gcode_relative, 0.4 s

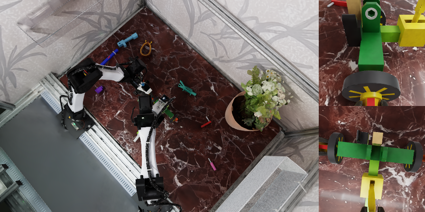R 295 -12 138, 35 5 -93, 14 -99 0, 8. L 352 91 35, 3 -93 -38, -100 -4 1, 17. Camera 179 -152 1166, 15 15 -98, 71 -70 0

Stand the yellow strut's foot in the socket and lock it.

T1 G91 G1 X-13.5 Y0.4 Z-2.2 A1.1 B-10.3 C-4.0 S0.0
T2 G91 G1 X0.0 Y0.0 Z0.0 A0.0 B-0.2 C-0.1 S0.0
